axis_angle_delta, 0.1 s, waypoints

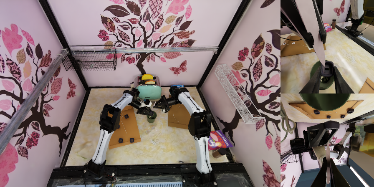R 402 -26 208, -26 94 -23, -96 -26 0, 9. L 395 6 130, -28 -87 -40, -95 31 0, 30. Camera -85 39 907, 65 5 -76, 8 -100 0

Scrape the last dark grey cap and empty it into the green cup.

right position: 0.1 0.0 -0.4; rotation: -0.19 -0.02 -0.98 1.0; gripper: 0.0
left position: -0.1 0.0 0.1; rotation: -0.20 0.88 0.44 0.5; gripper: 2.0
